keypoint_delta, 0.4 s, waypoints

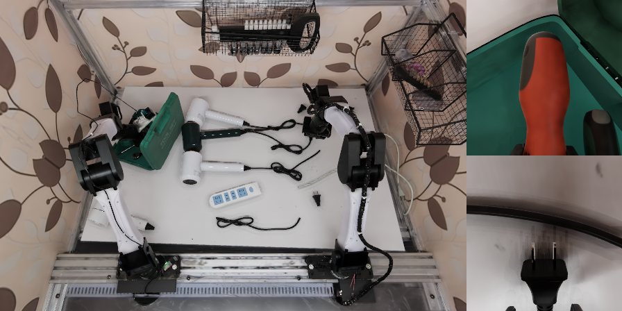R 298 916 574, 4 99 17, 98 0 -22, 32. L -334 918 593, 59 70 40, 55 1 -83, 24. Camera 946, -1 88 47, 100 2 0

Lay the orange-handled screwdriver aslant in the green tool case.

R503515505504499501495499504 L496503499508501488489499517
